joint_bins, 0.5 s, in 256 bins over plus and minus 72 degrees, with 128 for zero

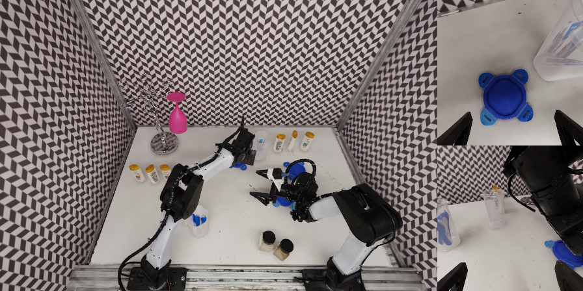R joints 20 102 28 66 -50 -6, 314 -56 129, 34 94 -9, 94 -34 0, 93. L joints -37 127 104 -30 -14 -16, 483 -3 91, 61 -16 -78, -26 -96 -1, 93. Camera -112 75 887, 63 2 -78, 1 -100 -2

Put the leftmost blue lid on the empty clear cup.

128 128 128 128 128 128 255 130 137 138 124 129 126 255
